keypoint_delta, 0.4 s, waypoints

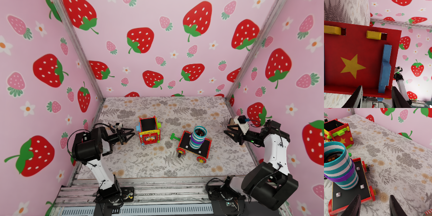R 381 628 403, -65 43 62, 69 -1 72, 41. L -185 753 458, 91 1 42, -4 -99 11, 40. Camera 863, 1 74 67, 100 -1 0

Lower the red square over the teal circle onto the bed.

R500500500497500497503500503 L499493501502493497497503508
